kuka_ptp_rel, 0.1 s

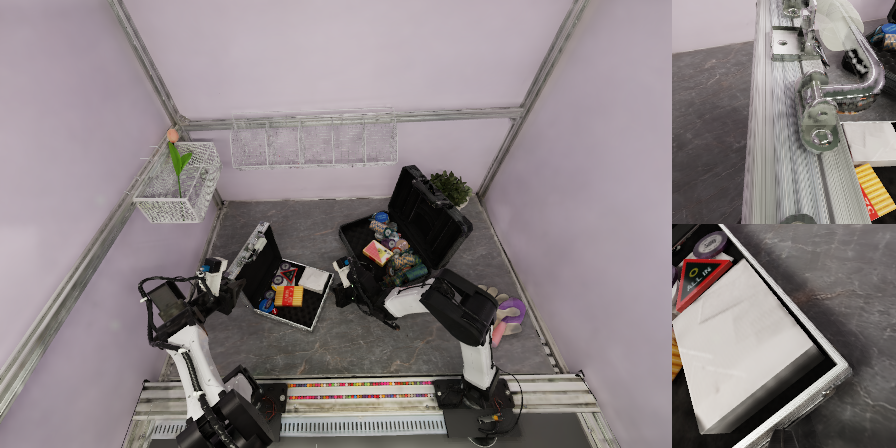R joints 49 114 51 27 -6 26, 310 74 24, 46 68 -58, 55 -72 -42, 0. L joints 40 53 39 -35 56 40, 261 340 194, 81 -41 -43, -42 -90 6, 37. Camera -109 40 890, 63 2 -78, -1 -100 -3

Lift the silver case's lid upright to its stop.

R: PTP_REL {A1 -0.11, A2 -0.58, A3 -0.22, A4 -0.44, A5 -0.22, A6 0.14}
L: PTP_REL {A1 0.08, A2 -0.14, A3 0.02, A4 0.15, A5 -0.19, A6 0.26}
L: GRIP(32.7)
